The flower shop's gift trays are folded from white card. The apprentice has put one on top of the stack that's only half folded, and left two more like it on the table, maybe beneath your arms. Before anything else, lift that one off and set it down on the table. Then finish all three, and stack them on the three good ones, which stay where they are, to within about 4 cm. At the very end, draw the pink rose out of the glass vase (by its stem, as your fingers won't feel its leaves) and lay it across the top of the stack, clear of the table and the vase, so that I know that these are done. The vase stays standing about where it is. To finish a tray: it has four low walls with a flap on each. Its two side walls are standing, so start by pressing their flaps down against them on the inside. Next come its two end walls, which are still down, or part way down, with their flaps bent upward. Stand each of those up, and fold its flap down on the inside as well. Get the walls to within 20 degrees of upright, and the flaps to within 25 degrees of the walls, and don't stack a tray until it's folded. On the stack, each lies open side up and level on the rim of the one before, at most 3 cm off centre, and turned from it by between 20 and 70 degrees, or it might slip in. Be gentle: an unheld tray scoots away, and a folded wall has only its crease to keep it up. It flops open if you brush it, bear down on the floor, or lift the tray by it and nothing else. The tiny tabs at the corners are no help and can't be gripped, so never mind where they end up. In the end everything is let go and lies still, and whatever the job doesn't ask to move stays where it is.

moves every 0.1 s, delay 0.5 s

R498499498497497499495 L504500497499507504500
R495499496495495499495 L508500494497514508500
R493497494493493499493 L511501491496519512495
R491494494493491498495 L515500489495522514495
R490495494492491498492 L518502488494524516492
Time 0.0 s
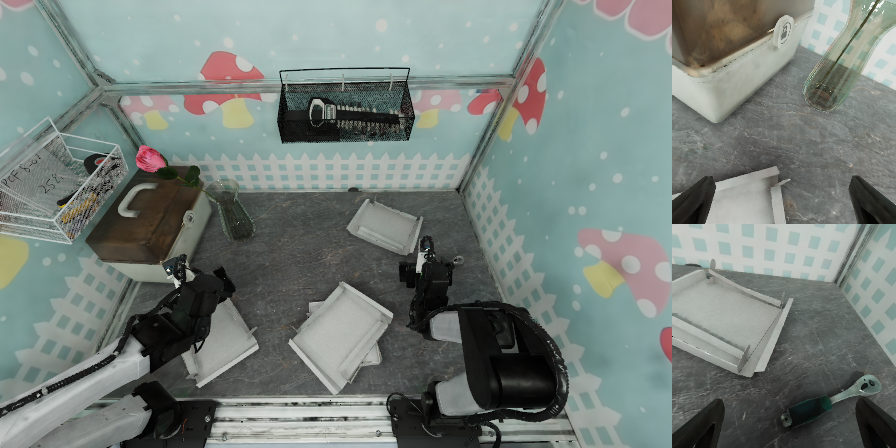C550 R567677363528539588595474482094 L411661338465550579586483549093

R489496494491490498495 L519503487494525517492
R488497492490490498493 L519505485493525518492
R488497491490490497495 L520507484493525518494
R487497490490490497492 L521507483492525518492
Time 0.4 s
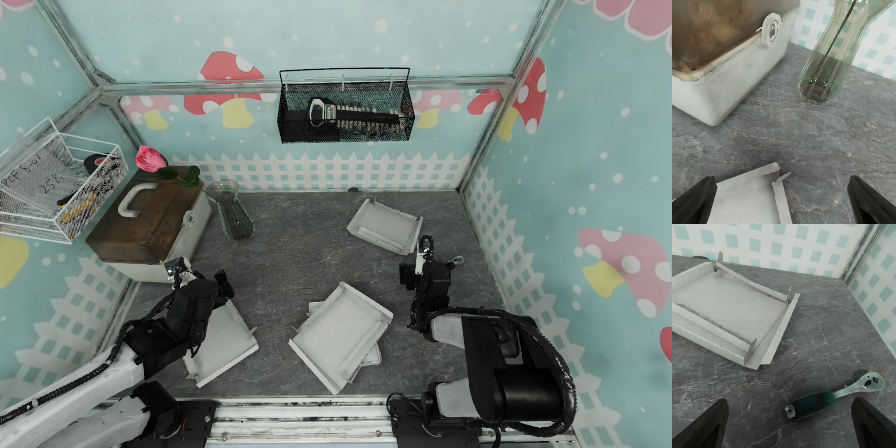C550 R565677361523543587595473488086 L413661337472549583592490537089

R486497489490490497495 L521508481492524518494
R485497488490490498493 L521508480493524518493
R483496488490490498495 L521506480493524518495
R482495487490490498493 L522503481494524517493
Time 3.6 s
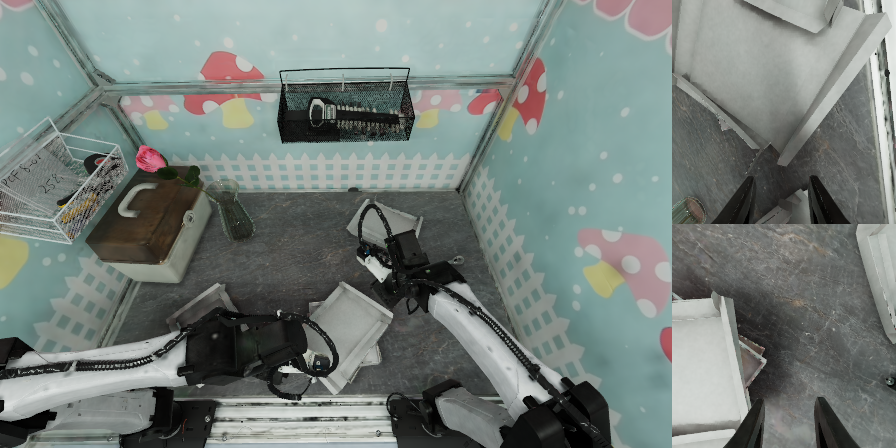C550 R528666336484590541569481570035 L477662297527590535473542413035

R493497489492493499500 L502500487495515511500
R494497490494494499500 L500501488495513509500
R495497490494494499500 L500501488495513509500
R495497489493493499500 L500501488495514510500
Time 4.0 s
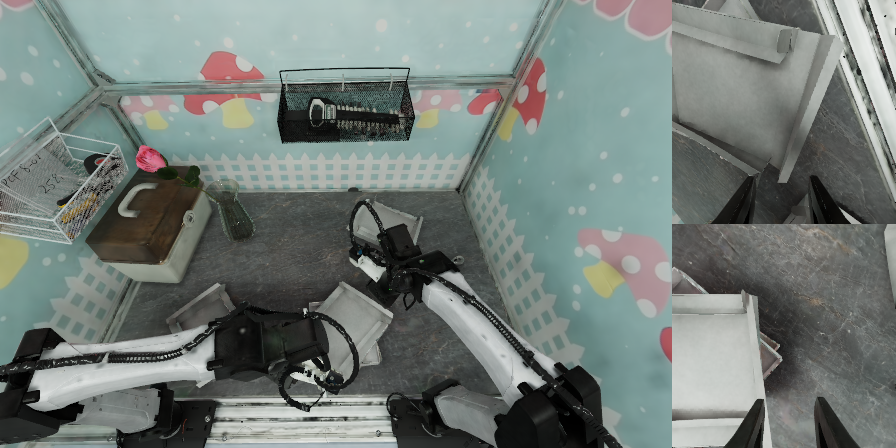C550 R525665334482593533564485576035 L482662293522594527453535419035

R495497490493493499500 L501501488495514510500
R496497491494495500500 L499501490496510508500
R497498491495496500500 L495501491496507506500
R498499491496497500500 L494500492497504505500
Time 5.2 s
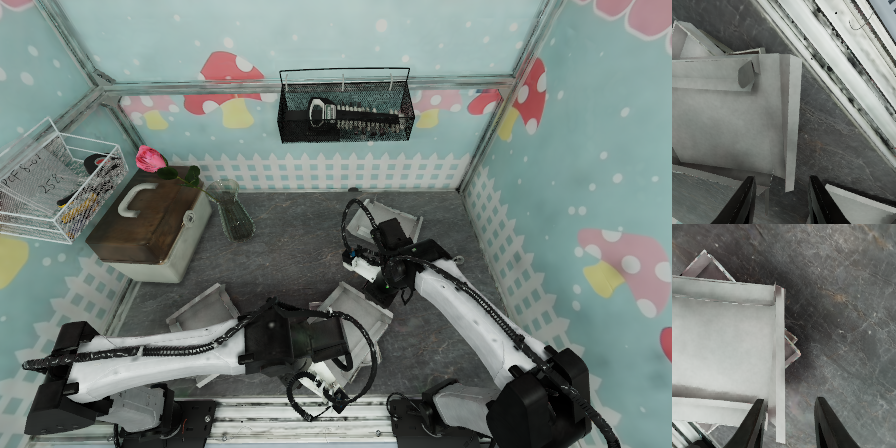C550 R522664331482596522556492583035 L485662290515597518432523430035

hold
hold
hold
R496506502 L500505502
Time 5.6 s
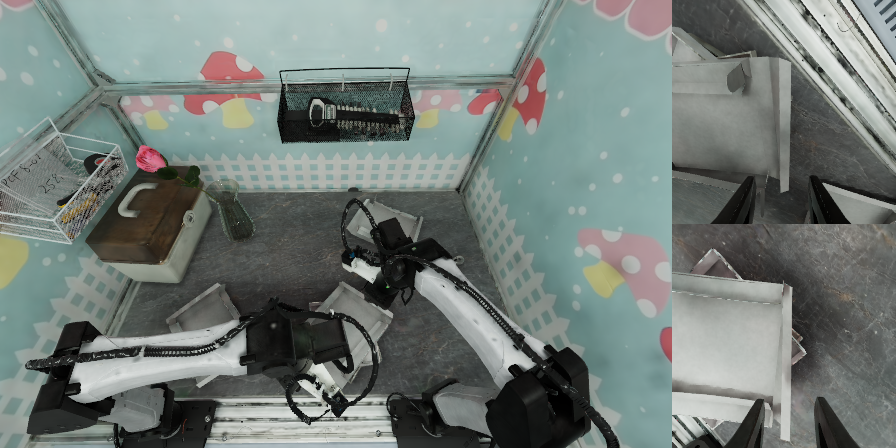C550 R522664330481596520555493583035 L485663288513598516431520431035

R491512502 L500511503
R491518502 L502524504
R495523501 L503536506
R500519500 L503530506
R501519500 L506525507
R501521501 L507520506
R501524499 L505520505
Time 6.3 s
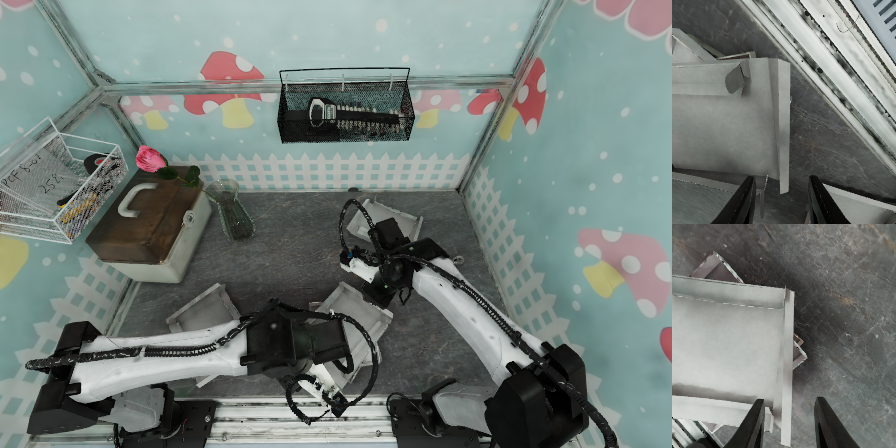C550 R520666331480596521554493584035 L485664288513598516430520431035

R501524499 L503522505
R501518501 L503518504
R501514501 L502515504
R501510501501501499495 L501510503501500499495
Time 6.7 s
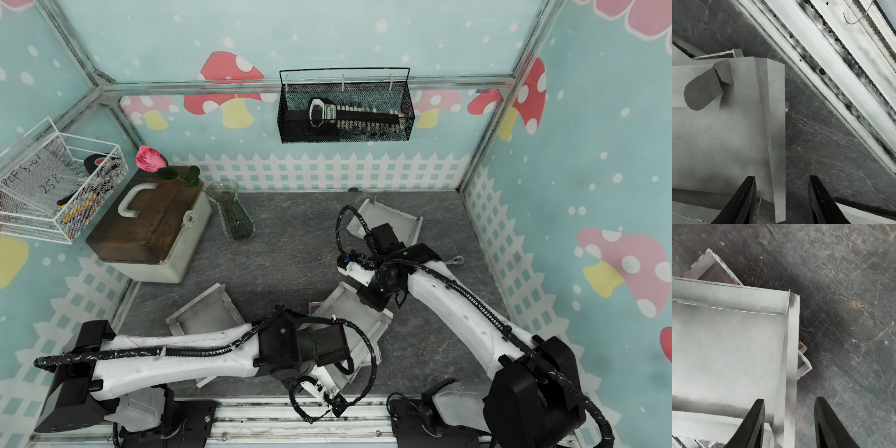C550 R519671331480596521554493584035 L485672289512598516430520431035

R501508499500501499495 L500508503500500500495
R502507498500501499492 L499506503500500500492
R502507497499501499492 L498506503500500500492
R502507497499501499492 L498506502500499500493
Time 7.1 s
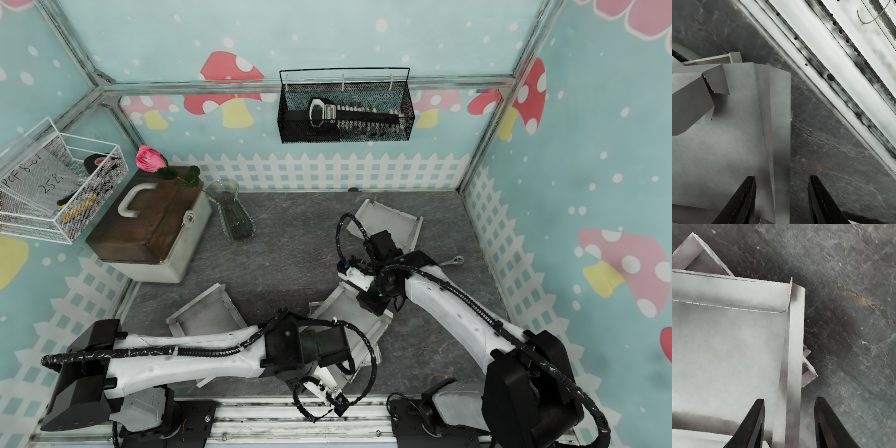C550 R519676331480596521554493584035 L486677290513598516430520431035

R502507497 L498505502
R502506497 L498504502
R502504498 L499502501
R501502500 L499502501
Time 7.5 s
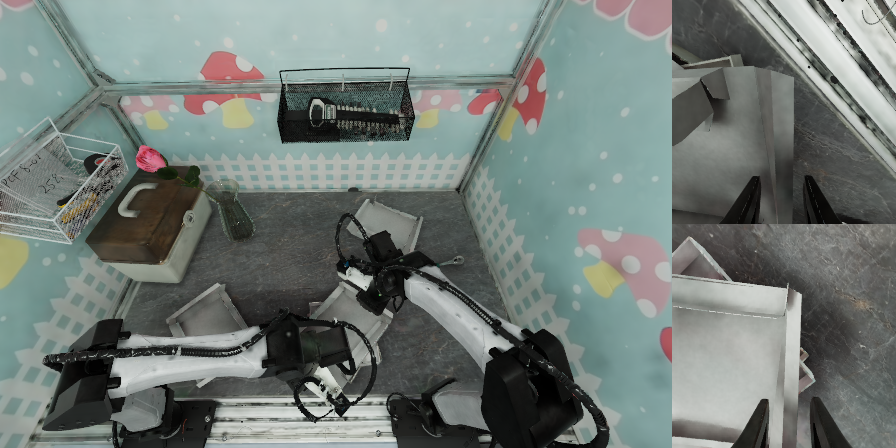C550 R519676332480596521554493584025 L487677290514598516430521432024

hold
R501500501501500499495 L500500500500500500495
R501500500501500499495 L500500500500500500495
R501500500500500499492 L500500500500500500492
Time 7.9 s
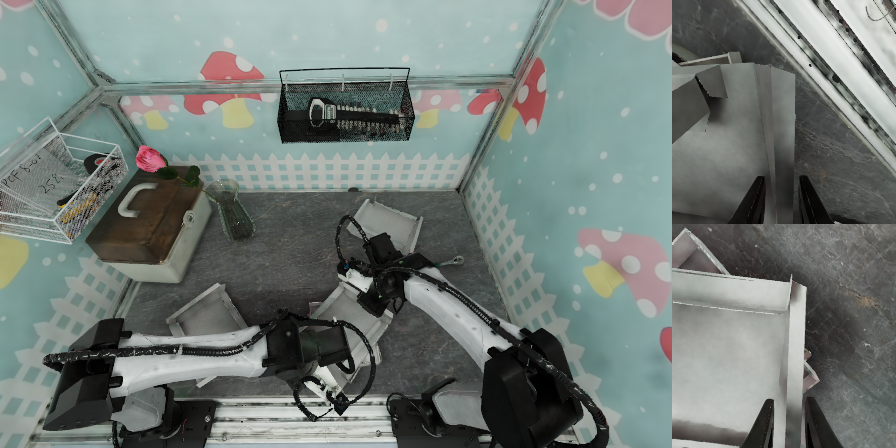C550 R519677331480596520554493584021 L486678291513598516430521432021

R501500500500500500492 L500500500500500500492
R500499500500500500493 L500500500500500500494
R500499500500500500495 L500500500500500500494
R500500500500500500495 L500500500500500500495
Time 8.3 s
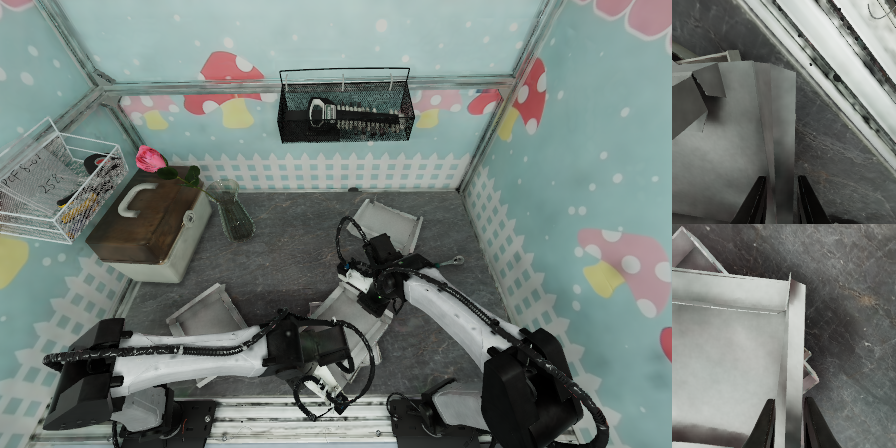C550 R520678331481596521554493584017 L486679291513598516430521432017

R500500500500499500495 L500500499500500501495
R500500499500498500495 L499500499500500501506
R500495499500498500506 L499495499
R500490499 L499490499
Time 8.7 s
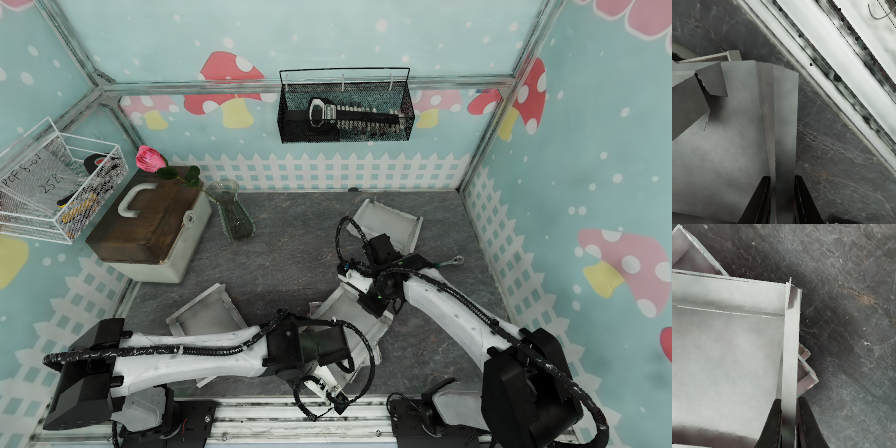C550 R520678331481596521555493583009 L486679291514598516430521431013

R500483499 L499483499
R500476500 L499477500
R500479500 L498481500
R500485499 L497487499
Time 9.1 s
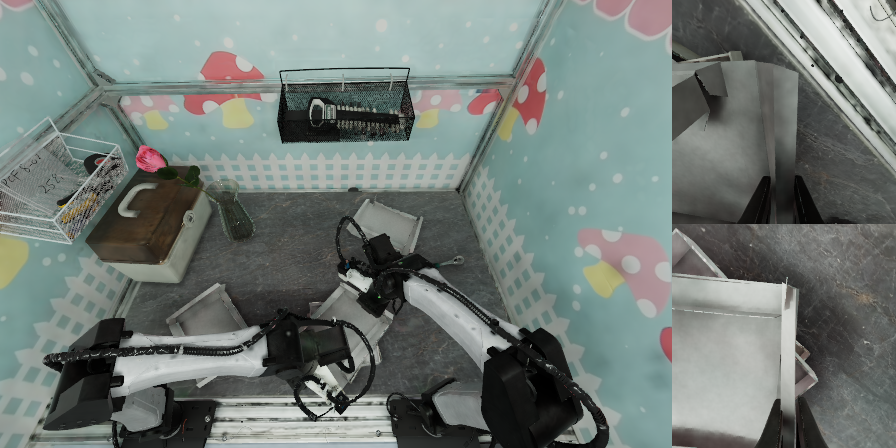C550 R520678331481596521556493582009 L486679291514598516431521431014

R500490500 L496492499
R500491501 L496493499
R500491501 L496493499
R499491501 L496493499
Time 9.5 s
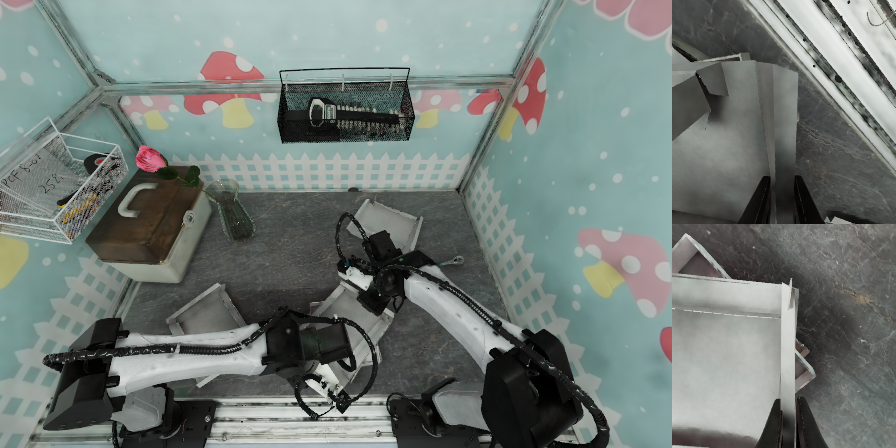C550 R520674331482596520556493583009 L487675291514598516431521431014

R500492501 L496494499
R500495501 L496495499
R500498500 L497496499
L498496500
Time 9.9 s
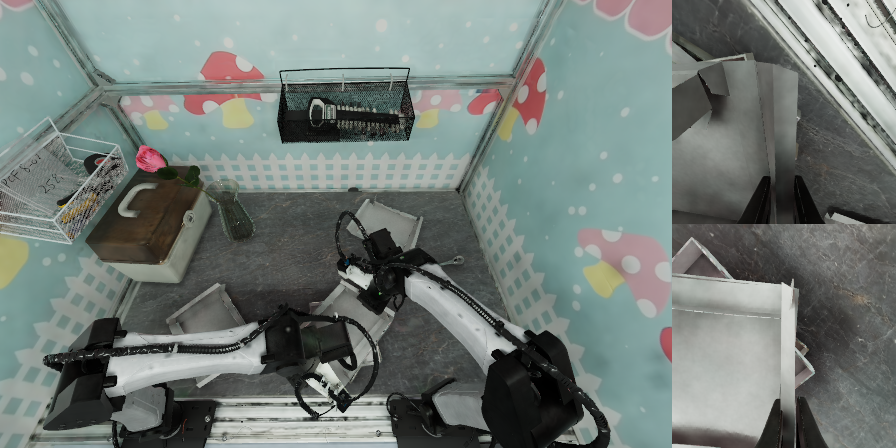C550 R520673331481596520556493583009 L487674291514598516431521431014

L498497500
L499498500
hold
hold
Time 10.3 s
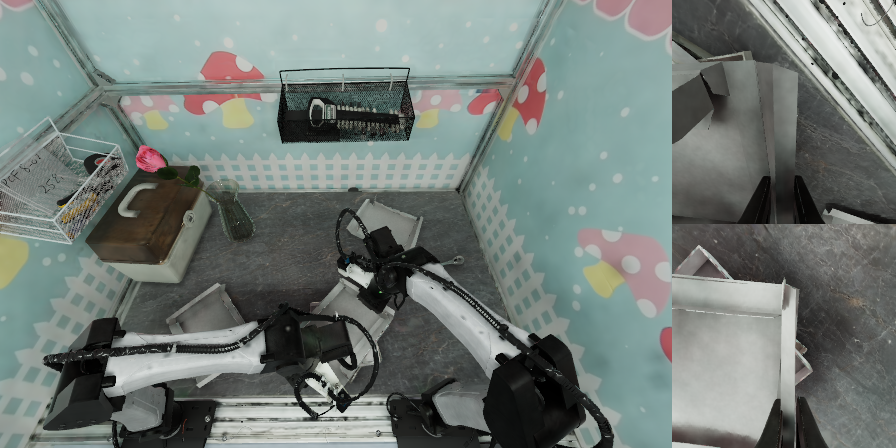C550 R519671331481596521556493583009 L487674291513598515431520431013

hold
hold
R491500511 L491500512
R482499523 L484499523
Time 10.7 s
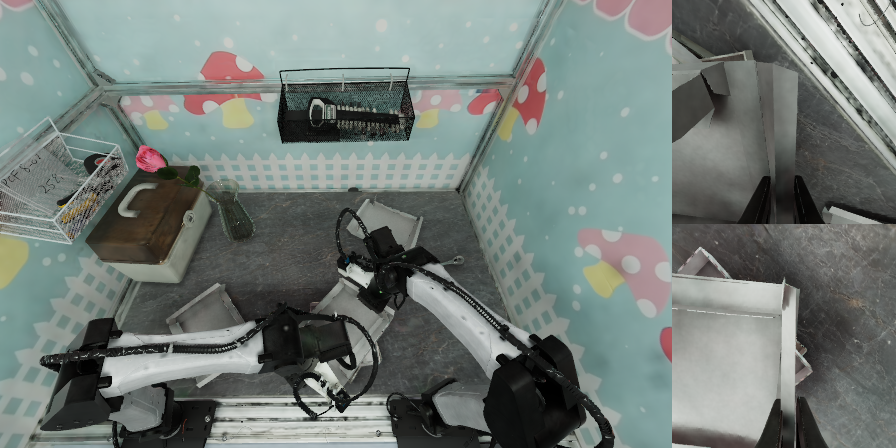C550 R519671331481596521556493583009 L486673291513598516431520431013

R482499524500501500500 L484500522
R479502526 L480502526
R478503527 L479504527
R479503527 L480505526
R478504529 L479504529
R478504529498502498500 L479504530
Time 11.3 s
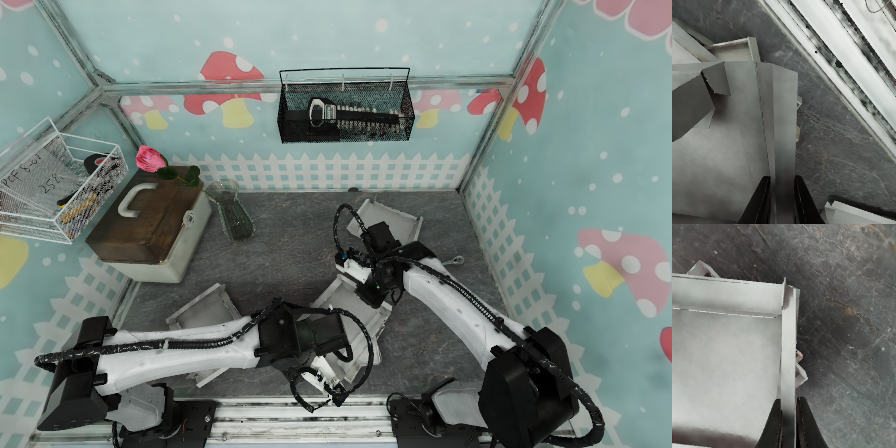C550 R516670337480595522555492583009 L483671296513598517431521430013

R478504529498502498500 L479504529
R477505530498502498500 L478504531
R478507530497503498500 L479504531498502498500
R479507528497503498500 L480504529498502498500
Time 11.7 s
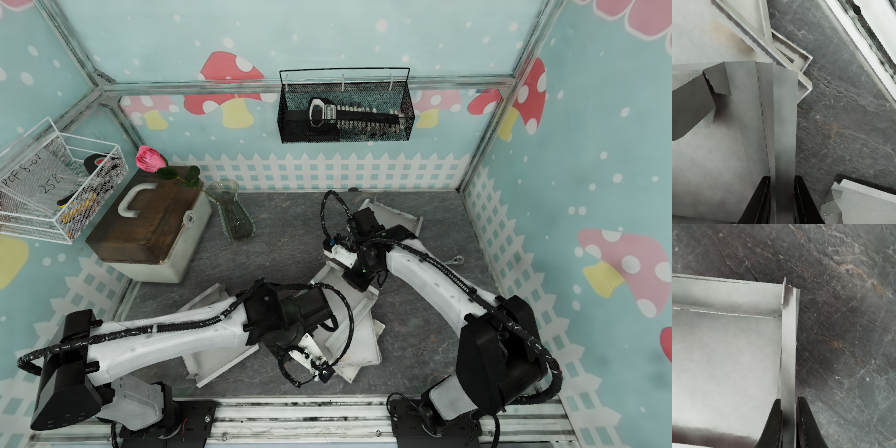C550 R509669345479595523554492584009 L477671305512598517431521430013

R478508529497503497500 L480505530499503498500
R478509529496503497500 L480505531499503498500
R479509528496503497500 L482505531499503498500
R479513528496504497500 L481506533500503499500
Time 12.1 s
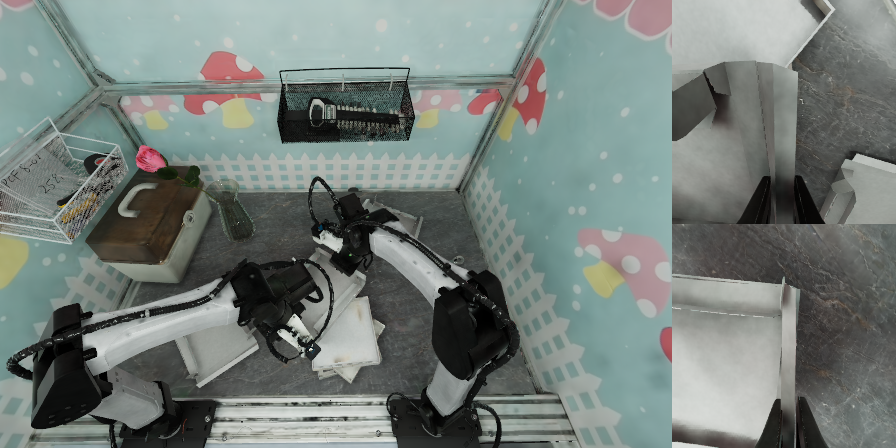C550 R501668356478595523554492584009 L469671315512598516432520430013

R480515529496504497500 L482508534499504499500
R481515527496504497500 L484510533499504499500
R483526524496504497500 L486522531499504499500
R486536521496504497500 L489531527499504499500
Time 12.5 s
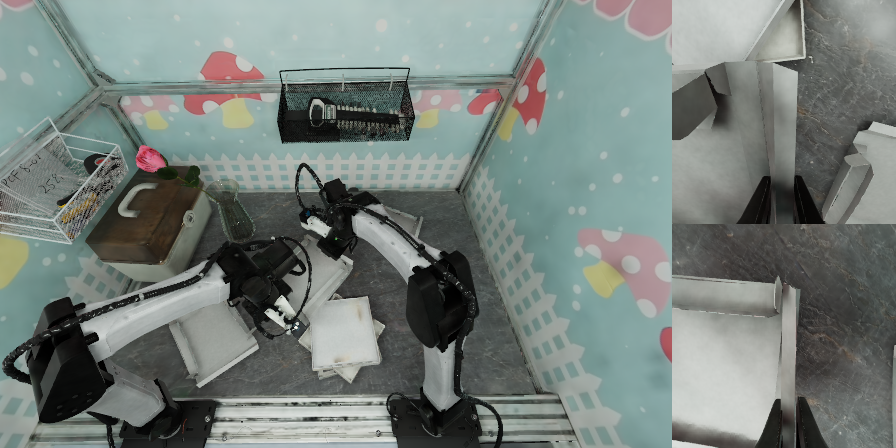C550 R491667369477595523553492584009 L460671327512598516433520429013

R491536515496504497500 L494531521499504499500
R495539509497504497500 L499536514499504499500
R499537503497504497500 L502536508500503499500
R500537501498503498500 L503536506
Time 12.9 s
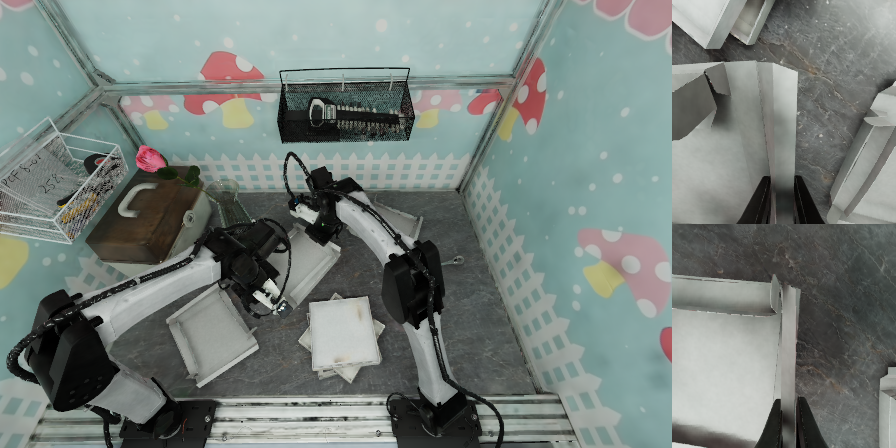C550 R485668377477595523553492585009 L453671335512598516433520428013

R499533502499503498500 L503531506
R499529503499503499500 L502527506
R499524504500503499500 L502525506
R499524503500503499500 L502524506
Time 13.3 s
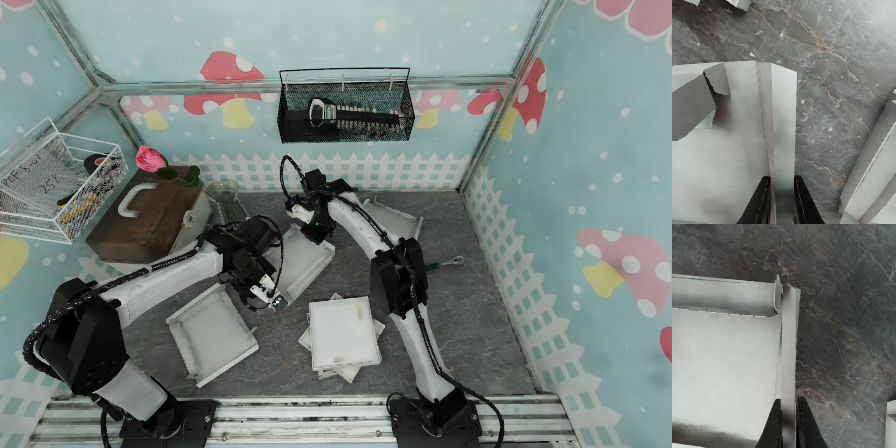C550 R483677381478595521553494584009 L451679339513598515432520429013

R500524503500503499500 L502524506
R500523503500503499500 L501523505
R499521503500503499500 L501522505
R499520503500503499500 L501522505
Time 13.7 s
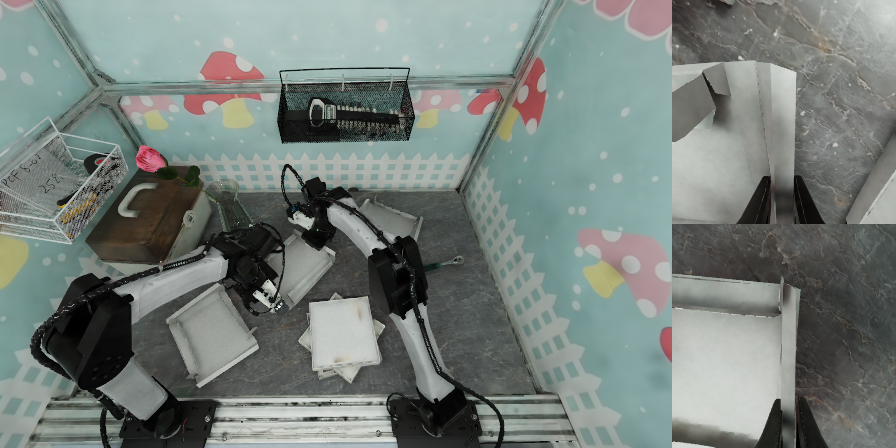C550 R483683380479596520553494584009 L451685339513598515432520430013

R499519502500503499500 L501520505
R499517502499503499500 L501517504
R499515502499503499500 L501514504
R499513502499503499500 L501513503
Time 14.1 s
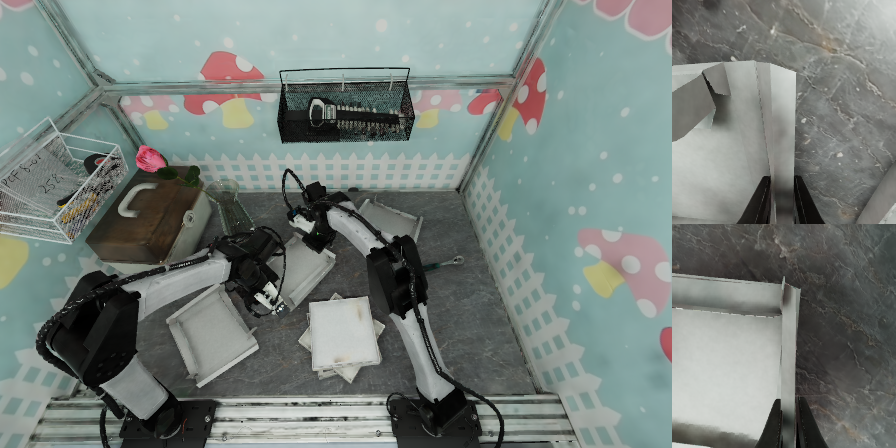C550 R483686380480596520553493584009 L451688339514598515432520430013

R499513502499503499500 L501513503
R499513502499503499500 L500513503
R499513502499503499500 L500511503
R499511501499503499500 L500507502
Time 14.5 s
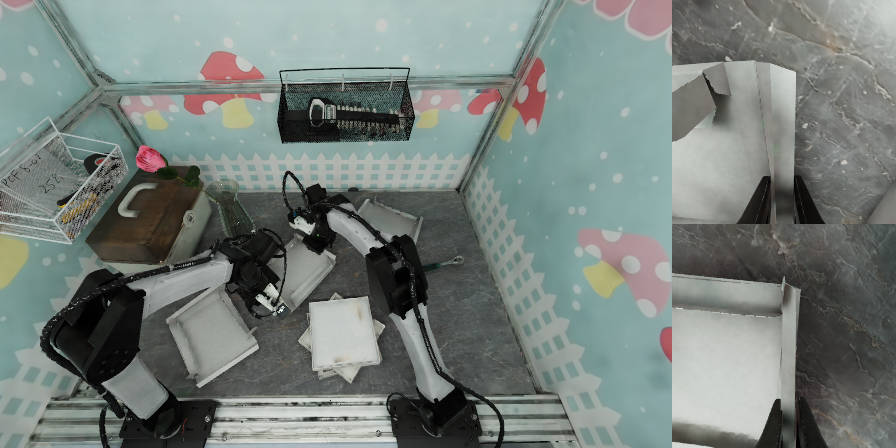C550 R483688380480596521553493584009 L452689340514598515432520430013

R499506500 L501503501
hold
hold
hold
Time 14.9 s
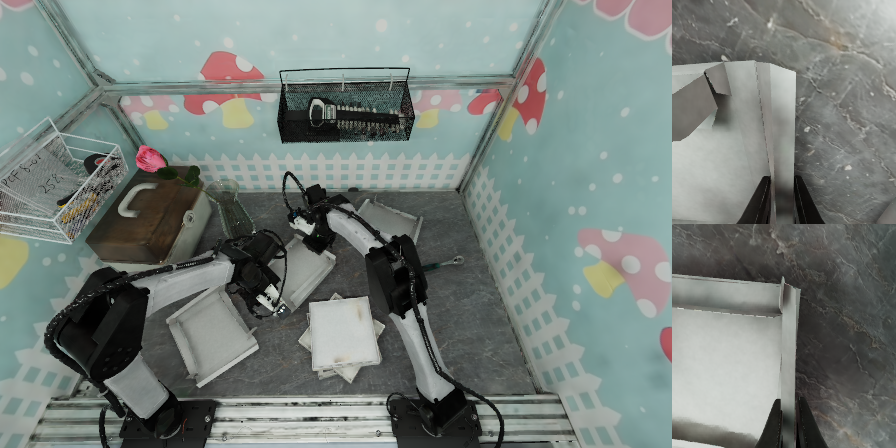C550 R483689381480596521554493584009 L451692340513598515431520430013

hold
R499500500500500501526 L501500499499500499522
R499500500500500501526 L501500499499500499522
R499500499500500501517 L501500499499499499514
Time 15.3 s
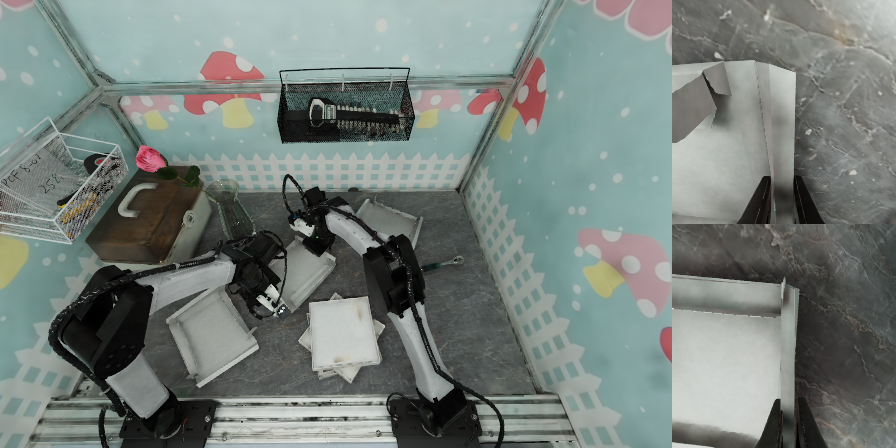C550 R484691381482596521555493583009 L451692341513598515431520431013

hold
hold
R500497500
R502486498 L499488498
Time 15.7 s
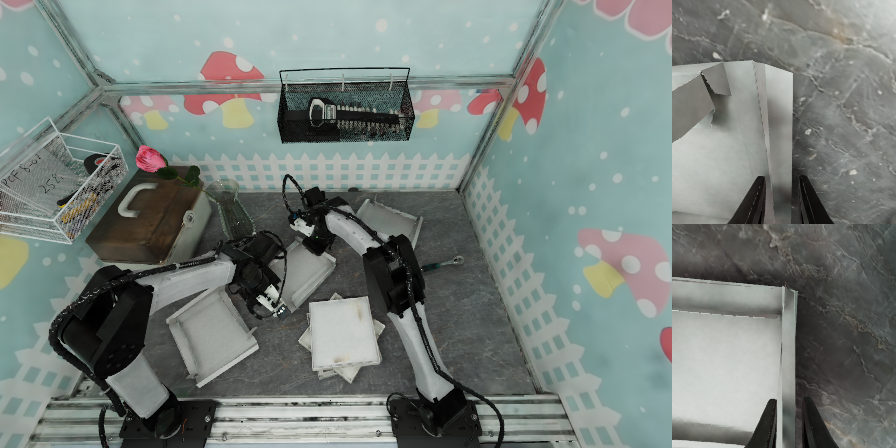C550 R483691381482596521556492583033 L451693340513598515430520432034

R505476496 L497478497
R505474496 L497470497
R505472497 L498462500
R506469499500508502500 L496462505503491498500
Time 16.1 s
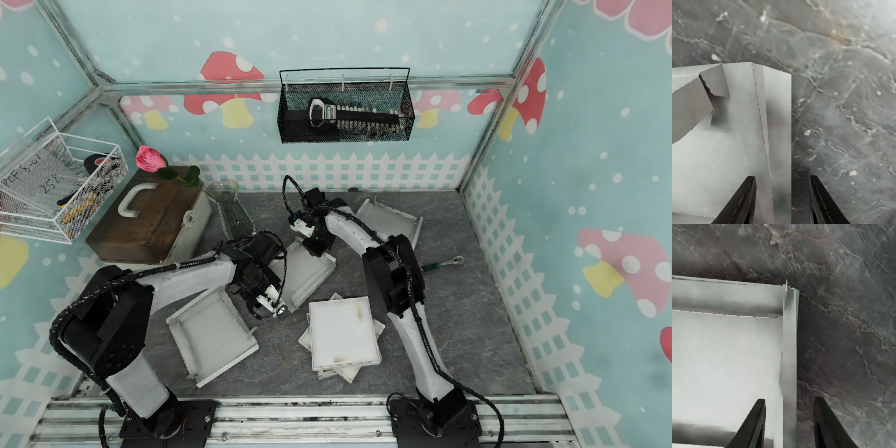C550 R484692381482596521556493583034 L452693340514598515430520432035

R507468499499516502500 L492468507501483499500
R509469498498523501500 L488475509499477499495
R511470497498527500500 L486479511499473500495
R513472495498528500495 L485483514499472500495
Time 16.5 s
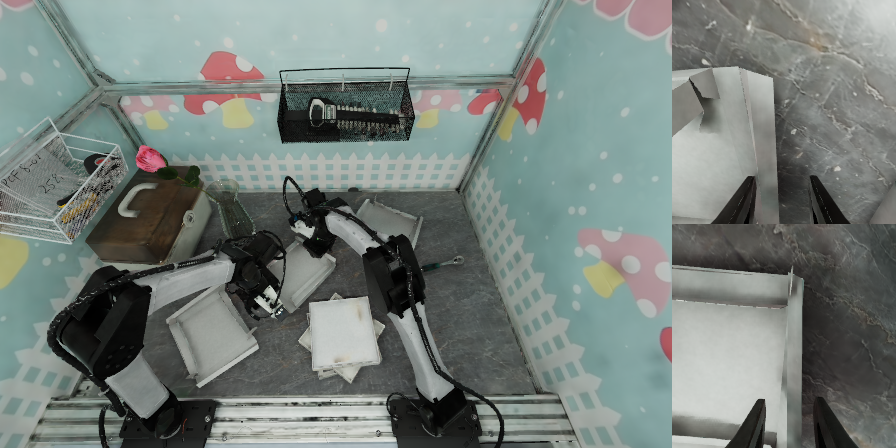C550 R485691379483597518555494583034 L450689339512599512430517431035

R513474493498529500495 L485486516499471500500
R513479489498529499493 L485489520499471501500
R514485486497530498500 L484493522499470502500
R513488483496530498495 L485495524498471502495
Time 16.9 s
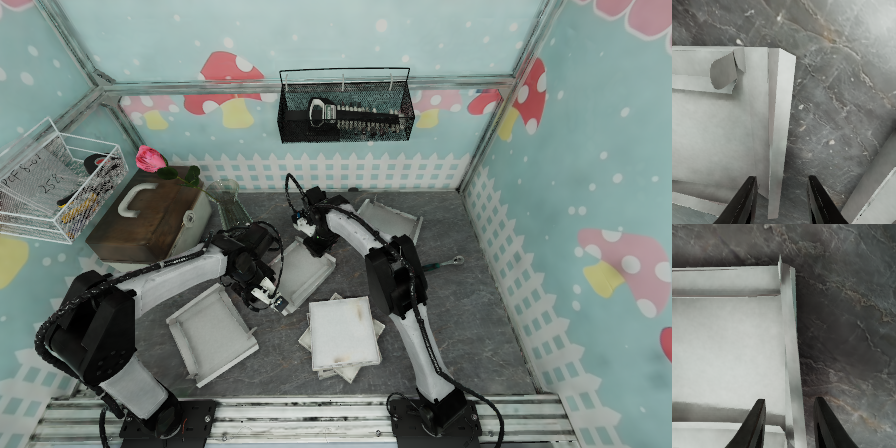C550 R487689377486598516568497573034 L448684341511599512443517420030

R513488483496530498500 L486495525498471502495
R511487483497530499500 L488494528498471502495
R510485483497530499500 L490493529499471502500
R508486482497531498495 L492493529498470502500
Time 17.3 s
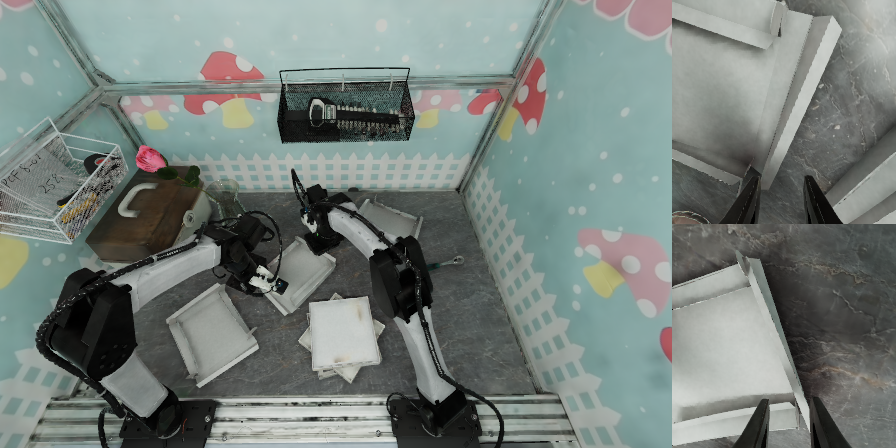C550 R490685373491598516585500553026 L443681346509599513466515407028

R506486482497531498495 L493494528498470503500
R506488481497531498495 L496495527498470503495
R505488480497530497500 L497495525498470503495
R504487482497531497500 L499495524497470503500
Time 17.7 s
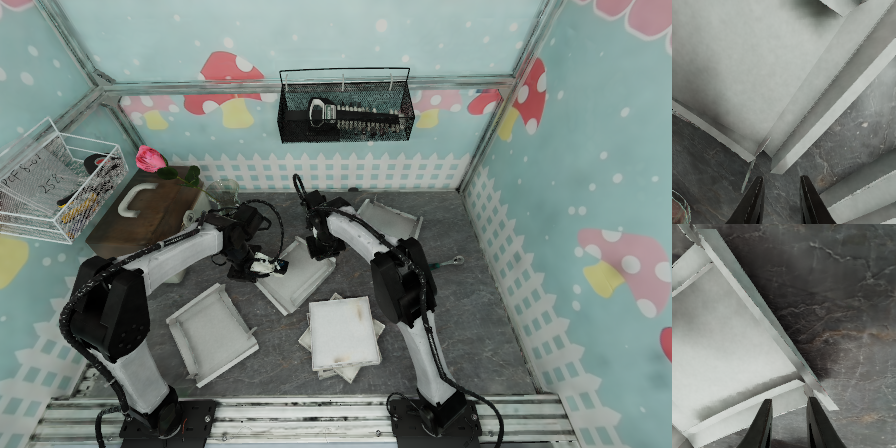C550 R492685365496599511597501525023 L440681356505599511496511401022

R502487483497531497500 L500494523497470503500
R502487485496531497500 L502495521497470503500
R501487488497529497500 L502496516497471503500
R502487493498523498500 L500496510497477503500
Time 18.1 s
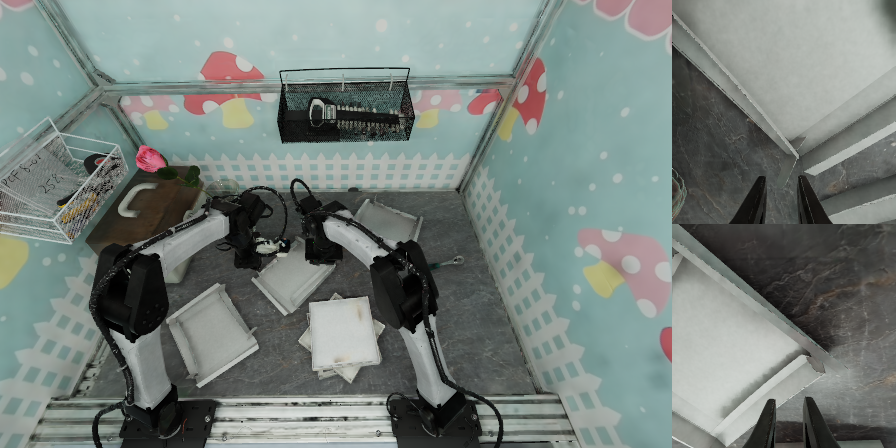C550 R491685359499600506600500501018 L440681364502600509519509402017

R501490495498521497500 L500496507498479503500
R502493495498519497500 L501496506498481503500
R501495495498518497500 L502497507499482503500
R502499495497514496500 L502498506499486503500
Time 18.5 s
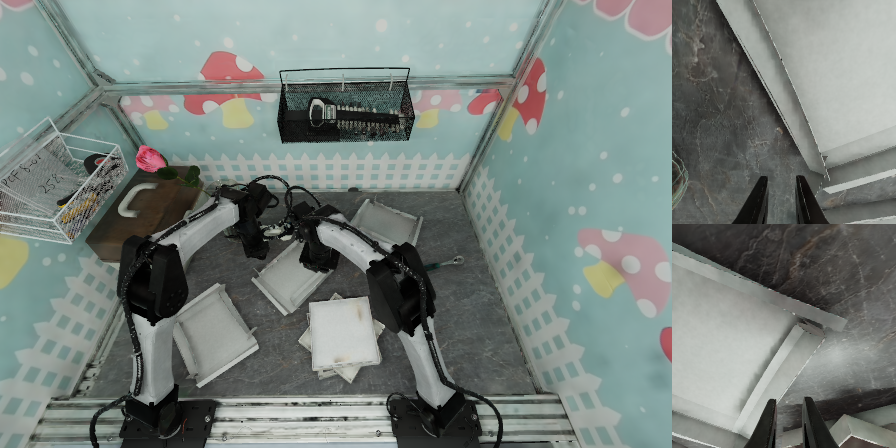C550 R489685352502600500597498475018 L442681372499600506545506411017

R502501495496515496500 L502499505499485503500
R501502496496516496500 L503499505499484502500
R500504495495518496500 L504499506499482502500
R501503495496514497500 L503499504499486502500
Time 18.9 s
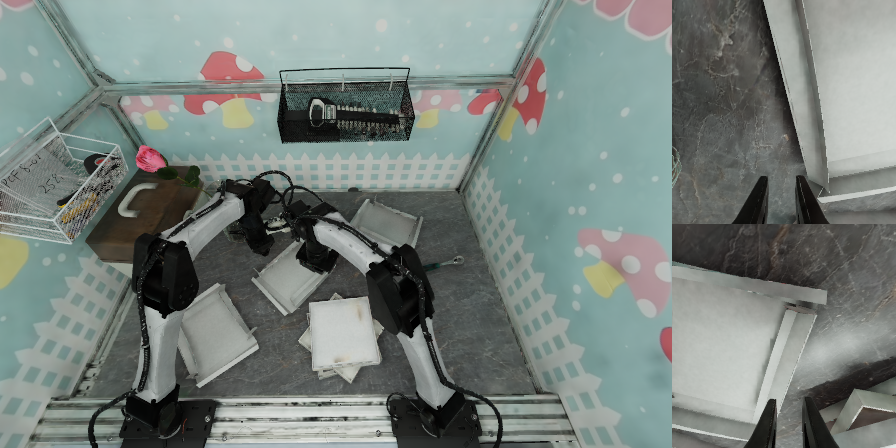C550 R487682350502600498590498456018 L443681374498600503562504421017

R503502496497509497500 L502498502500491502500
R505500497498505497500 L501497500500495502500
R505500498498503497500 L502497500501497502500
R505500498498502497500 L502496501
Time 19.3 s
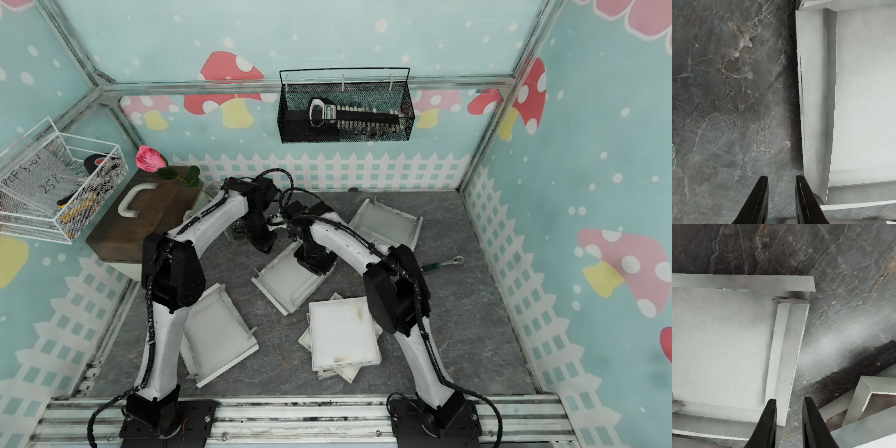C550 R486682349502600496584496445018 L443682375497600501571503430017

R505500498499502497500 L502497501
R504500499499501497500 L502497502
R504500499 L500498502
R503500500 L499499502
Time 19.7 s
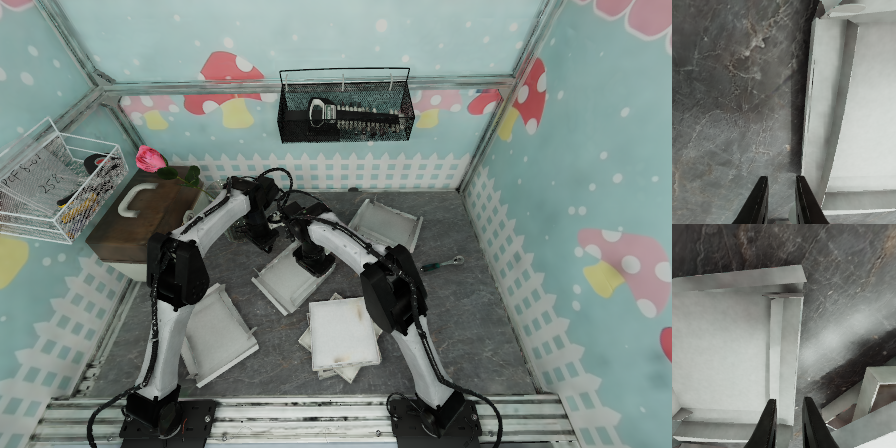C550 R485683349502600494580495440018 L443682376496600499576502435017

R503500501
R502500501
hold
hold
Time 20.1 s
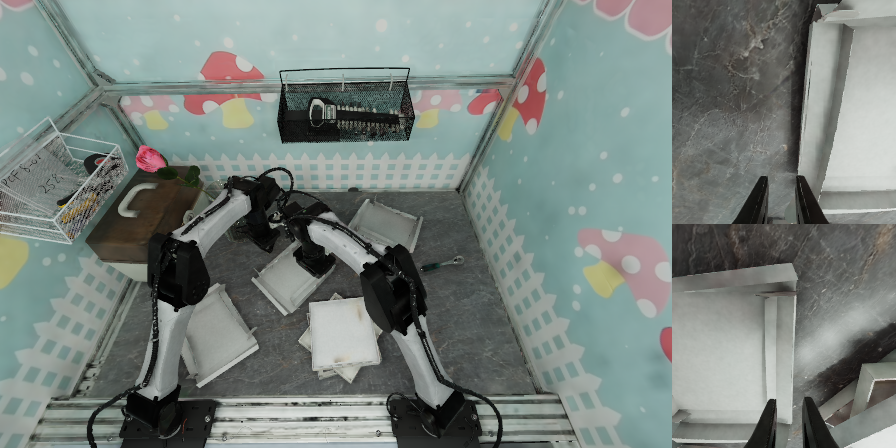C550 R486683348503600492579493439018 L444682376496600500577503436017

hold
hold
hold
R499506500
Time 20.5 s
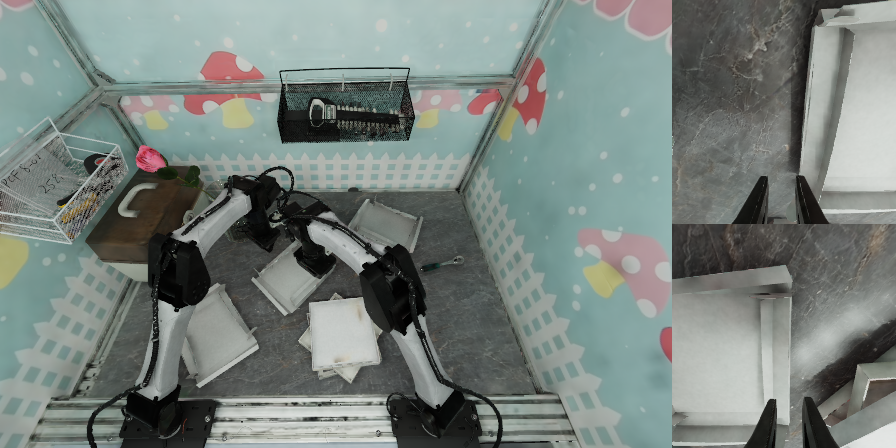C550 R487683348505600492579492439018 L444681376495600501577504436017

R499511499
R499512499
R500514498
R499513499
R499514499
R499514499
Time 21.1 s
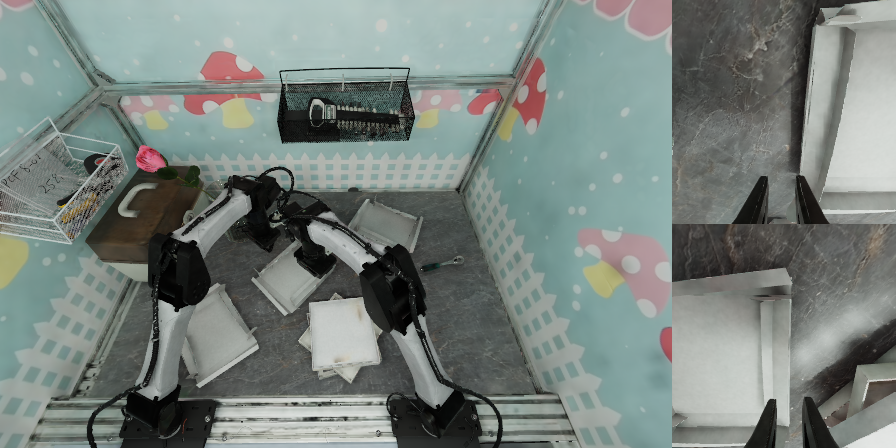C550 R487683348504600493579492439018 L443682376495600501577504436017

R500514499
R500513498
R500511498
R500509498
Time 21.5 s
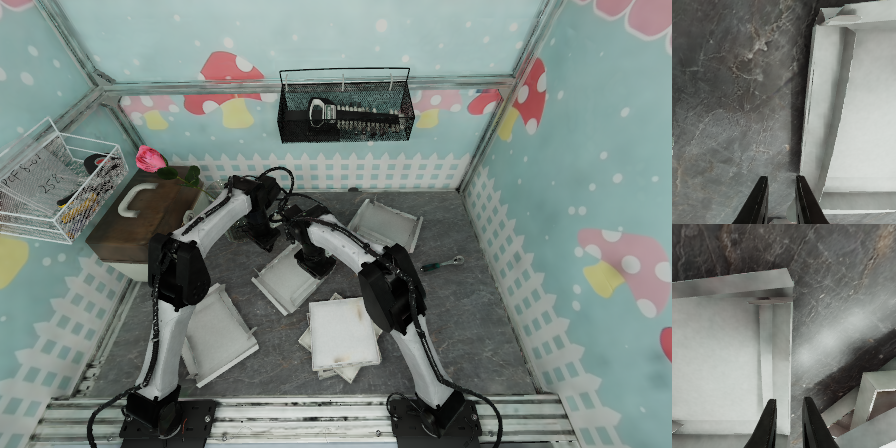C550 R487686348505600493579492439018 L443682376495600501577504436017

R500507498
R500506498
R500506498
R500505497
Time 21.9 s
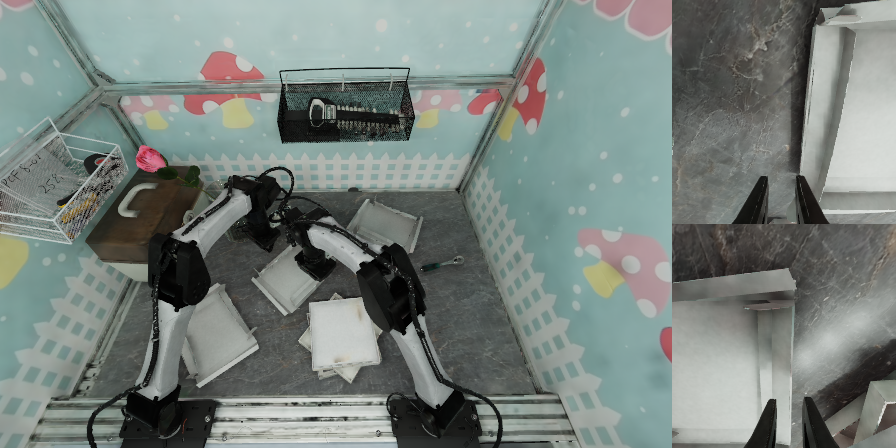C550 R487688348505600493579492439018 L443682376495600501577504436017

R500505497
R500503498
hold
hold
